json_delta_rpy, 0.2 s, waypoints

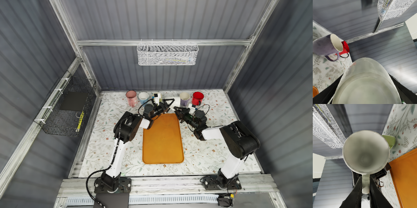R 412 -73 182, 75 66 -6, -10 2 -99, 12. L 473 -57 175, 45 -88 16, -32 2 95, 79. Camera -124 61 901, 63 -1 -78, -2 -100 -1

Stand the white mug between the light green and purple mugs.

{"right": {"grip": 0.00}, "left": {"position": {"x": 0.0, "y": 0.0, "z": -0.1}, "grip": 1.00}}
